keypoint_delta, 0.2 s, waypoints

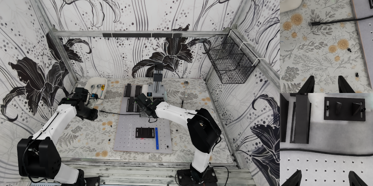R 48 763 492, 3 85 53, 100 -1 -3, 69. L -292 723 442, 10 94 33, 95 1 -31, 38. Camera 869, -1 76 65, 100 2 0

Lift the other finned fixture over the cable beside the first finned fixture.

R494492465492511478501514478 L500500500504500498496500501
